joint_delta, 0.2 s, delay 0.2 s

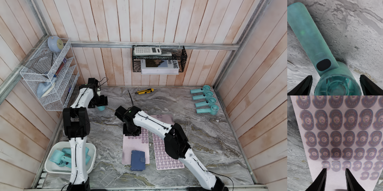R joints 52 147 134 -74 3 50, 322 85 30, 6 1 -100, 1 -100 -1, 37. L joints 3 142 125 -59 5 -5, 540 315 36, 24 -7 -97, 11 -99 10, 80. Camera -93 48 896, 64 -3 -76, -2 -100 3

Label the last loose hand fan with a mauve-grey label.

R502507495502503503499 L500506505499499501499
